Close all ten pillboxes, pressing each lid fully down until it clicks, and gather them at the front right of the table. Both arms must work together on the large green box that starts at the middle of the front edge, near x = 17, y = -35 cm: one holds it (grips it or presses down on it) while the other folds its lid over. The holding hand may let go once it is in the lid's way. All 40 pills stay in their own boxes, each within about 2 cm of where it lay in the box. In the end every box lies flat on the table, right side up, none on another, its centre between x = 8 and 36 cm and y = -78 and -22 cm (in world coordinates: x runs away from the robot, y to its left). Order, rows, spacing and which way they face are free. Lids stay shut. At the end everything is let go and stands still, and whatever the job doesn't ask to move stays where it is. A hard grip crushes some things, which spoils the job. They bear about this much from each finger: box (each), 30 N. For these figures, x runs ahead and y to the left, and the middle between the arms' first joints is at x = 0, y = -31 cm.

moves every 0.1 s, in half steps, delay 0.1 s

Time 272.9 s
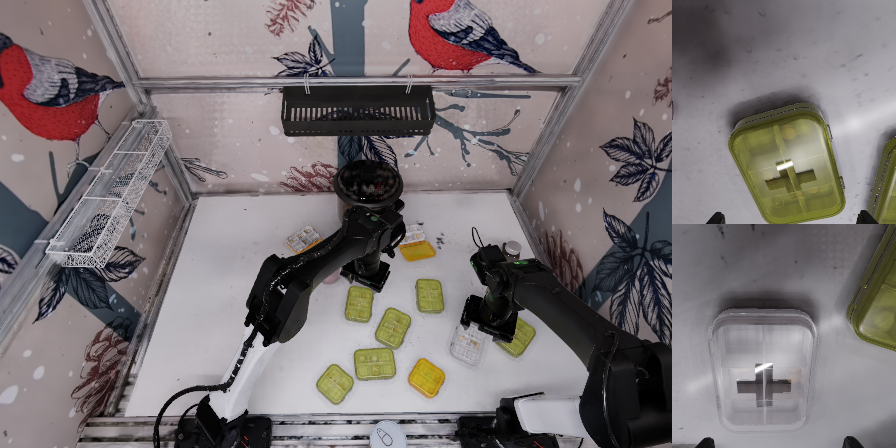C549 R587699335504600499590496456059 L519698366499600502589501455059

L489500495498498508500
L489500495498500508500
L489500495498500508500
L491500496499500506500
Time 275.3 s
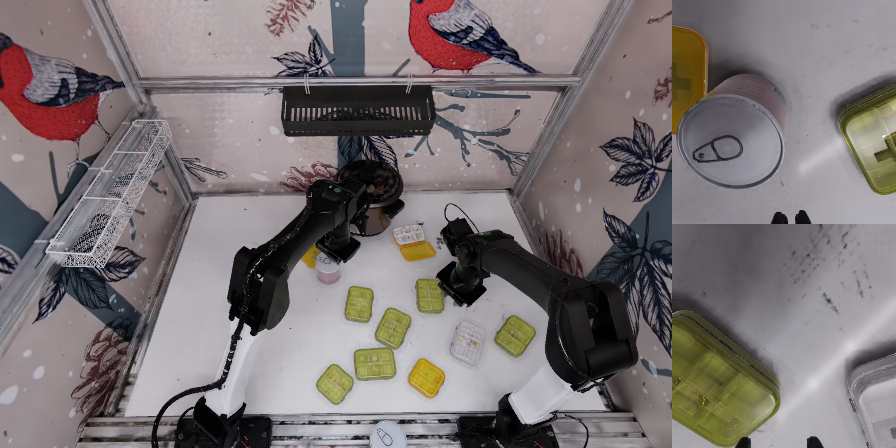C549 R573701361501600508558506419025 L500688381500600506575503434003

R461508570509556509500 L456474543514536484500
R458508571508556511500 L457486544516538485500
R458510571508556511500 L459498545517538483500
R459510569507556510500 L463504551519538482500
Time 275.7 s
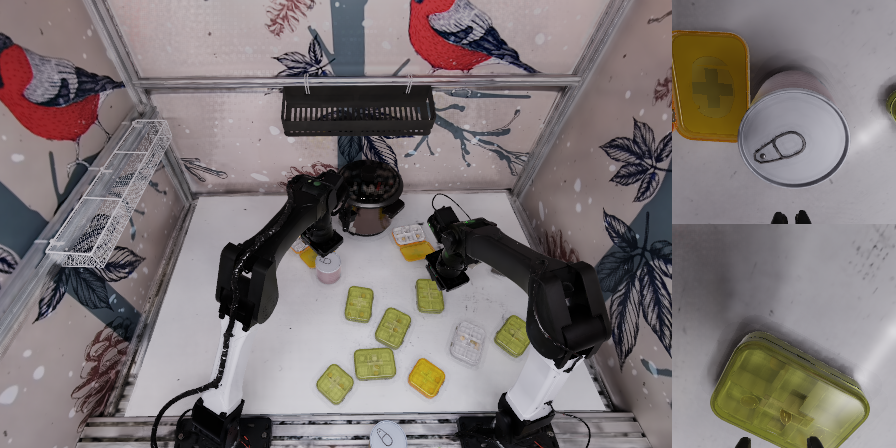C549 R567701373499599513535512407025 L491690387503600507565503424003

R460512567506554511500 L464512554521536483500
R462512566506554511500 L467514555521536483500
R475510544503540508500 L481498544521528483500
R477510536503536508500 L489496541521526483500
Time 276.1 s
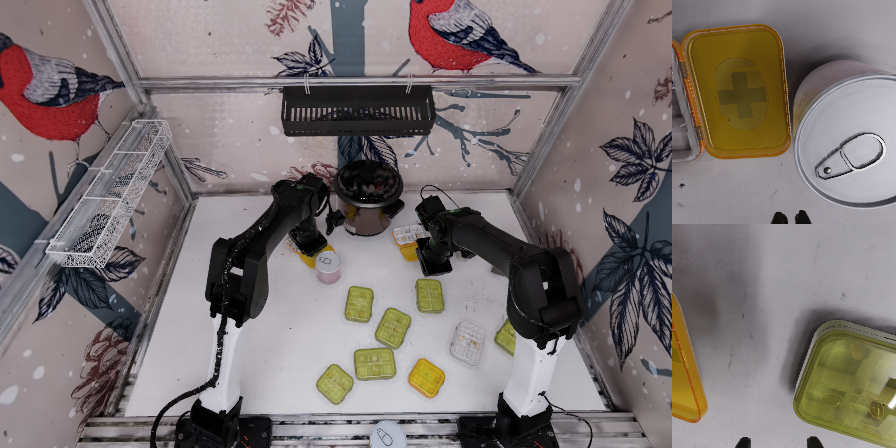C549 R561702384497599517512517402025 L483697393507599509556504417003

R479508530501532507500 L492500536518524484500
R478510532501530507500 L491502533518524486500
R480510528500526504500 L487498532517520488500
R486512516498520504500 L493494525514516489500
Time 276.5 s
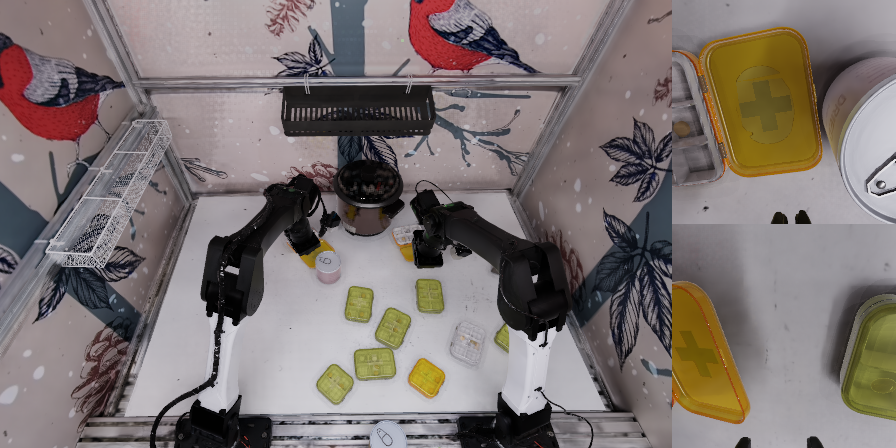C549 R559702390496598519499519402025 L480701397510599513549506413003

R487510509498516504500 L497494521512514488500
R490512507497514501500 L500494518510512489500
R489512508499514502500 L499498517510512489500
R489512508497512501500 L495500515509510491500
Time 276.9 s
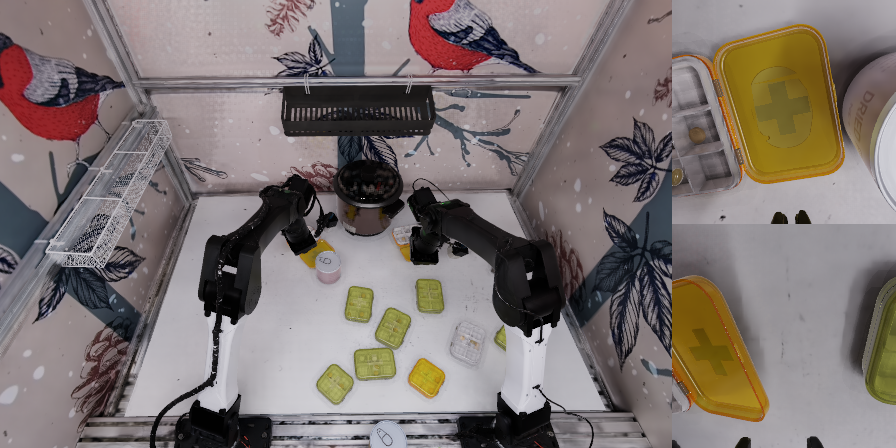C549 R557703392496598521492520402025 L479702399512598515545508411003

R489512508497512501500 L495504515507510490500
R490510511499512502500 L496504514507510490500
R494512504497510501500 L499502513507510490500
R497512496496508500500 L501502507504508491500
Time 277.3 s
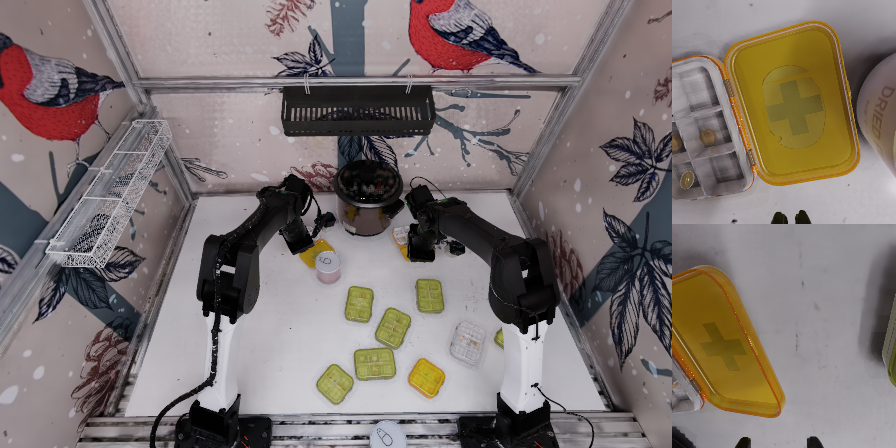C549 R556703394496598522488521403025 L478703401513598517543510410003

R495512496496504498500 L504500506504506491500
R496512494 L504498506504506491500
R496512494 L505498504502504490500
R498512495 L503498504502504492500
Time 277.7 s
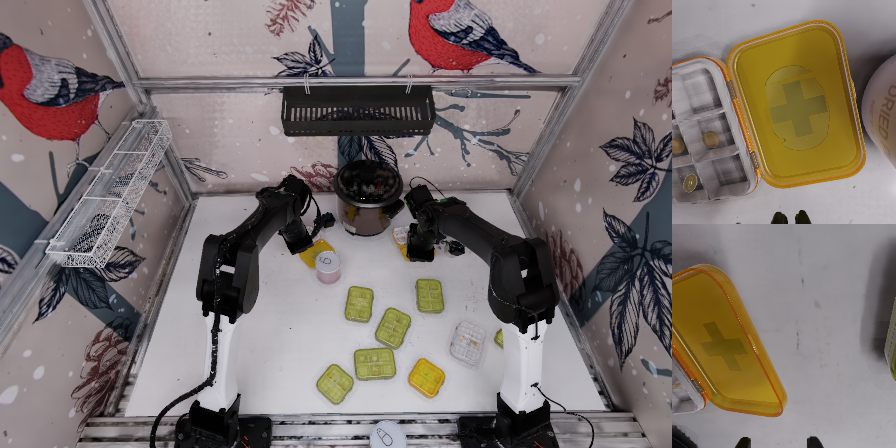C549 R556703394496598521487521403025 L478703401514598517542510410003

R500510496 L503496504502504492500
R502506496 L504496502503504495500
L504496502
L502494501
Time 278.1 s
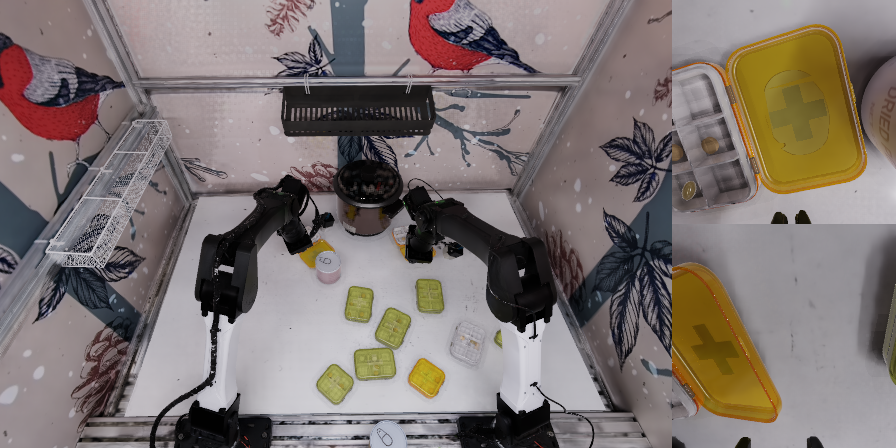C549 R555704394496598520486520403025 L478704401517597517541509409003

L501490503
L499492502
L499492502
L499492502
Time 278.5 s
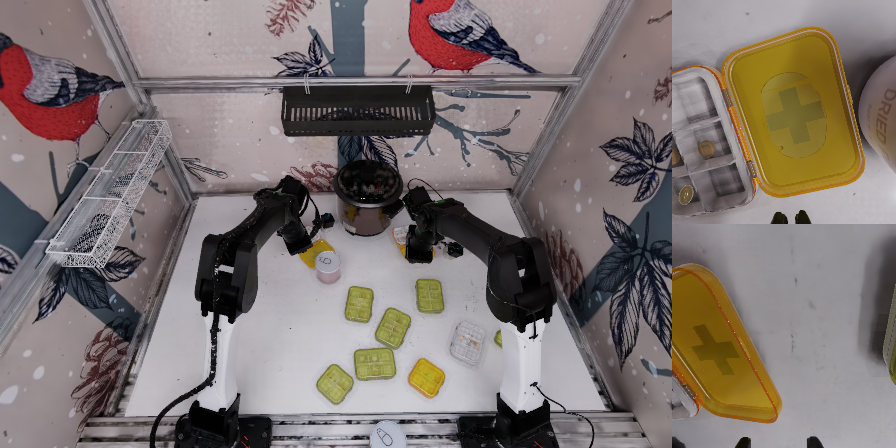C549 R556704394496598521486520403025 L478704401517597517540509409003

L500510504502498501500
L501524507502496501500
L503534508
L503538508
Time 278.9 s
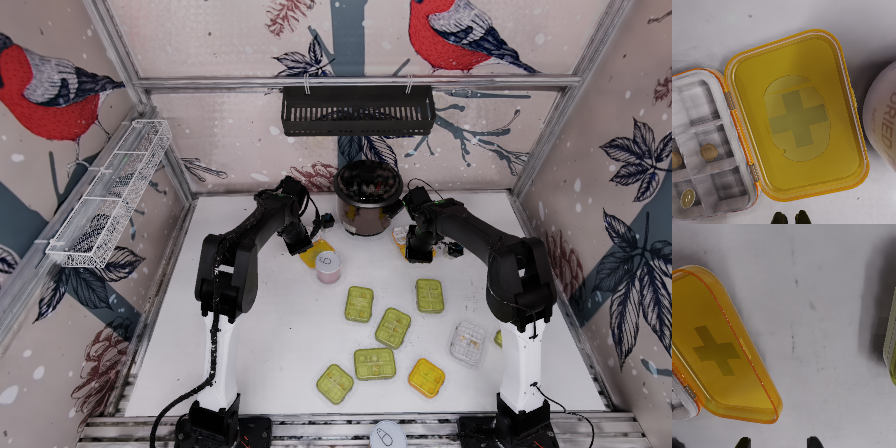C549 R556704394496598521486520403025 L478706402518597518540510409003

L501536507499494502500
L500540504497494501500
L498546499495494502500
L496548498494494504500
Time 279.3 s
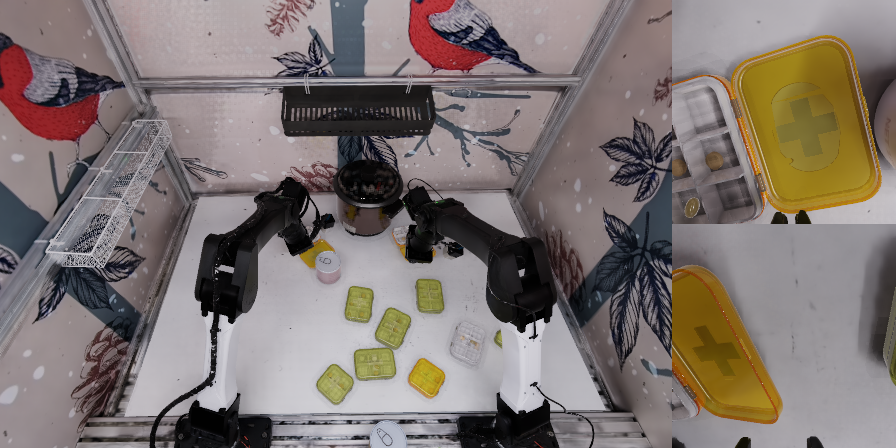C549 R556704394496598521486520403025 L478707403518596521541512409003

L496550498494496504500
L495554497492496503500
L494554495492496503500
L494550495492496503500
